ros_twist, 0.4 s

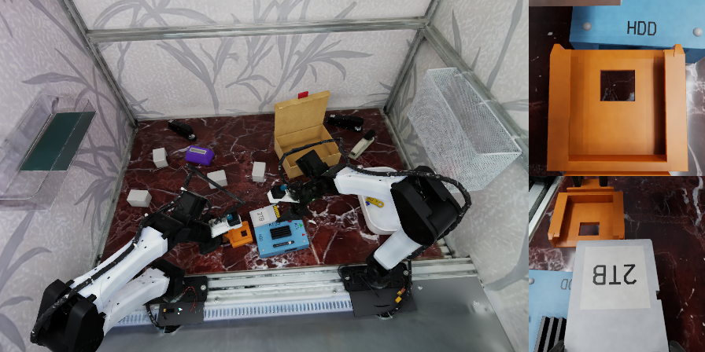R 196 -20 97, -16 78 -60, 98 21 1, 56. L 131 146 67, 15 -55 -82, -97 -22 -2, 22. Camera -199 32 872, 57 -2 -82, -6 -100 -2

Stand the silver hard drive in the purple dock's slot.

right_twist: {linear: {x: 0.111, y: -0.004, z: 0.224}, angular: {x: 1.03, y: -0.06, z: -0.29}}
right_gripper: {position: 0.014}
left_twist: {linear: {x: -0.027, y: -0.013, z: -0.068}, angular: {x: 0.16, y: 0.06, z: -0.15}}
left_gripper: {position: 0.000}
